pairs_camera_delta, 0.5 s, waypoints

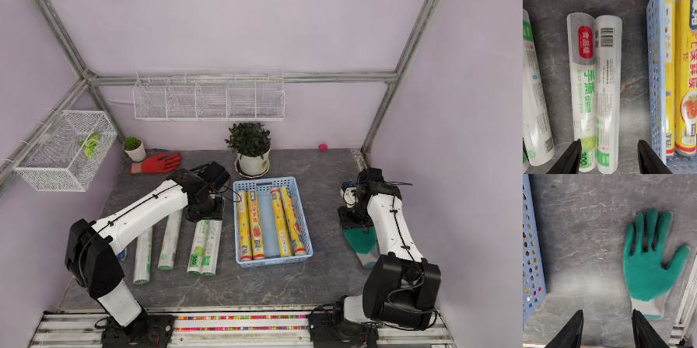R 289 164 820, -3 47 88, 99 -9 8, 46. L -170 135 821, -1 43 90, 100 1 1, 54. Camera 879, 0 -63 -77

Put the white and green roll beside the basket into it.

R: position x=+0 y=+0 z=+0 grip=-1 | L: position x=-3 y=+88 z=+103 rotation rx=-0.6 ry=+1.2 rz=+0.0 grip=+1
